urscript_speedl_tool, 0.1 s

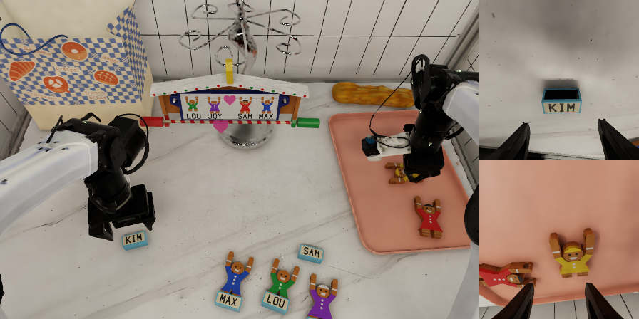R 387 647 414, 17 99 0, 17 -3 98, 53. L -210 652 269, 3 99 -16, 97 1 26, 69. Camera 714, 1 83 56, 100 -1 0

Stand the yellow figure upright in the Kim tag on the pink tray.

speedl(in_tool([-0.016, 0.025, 0.005, -0.01, 0.03, -0.15]), a=5) # right
rq_move(107) # right
speedl(in_tool([0.000, 0.000, 0.000, 0.00, 0.00, 0.00]), a=5) # left
rq_move(65) # left
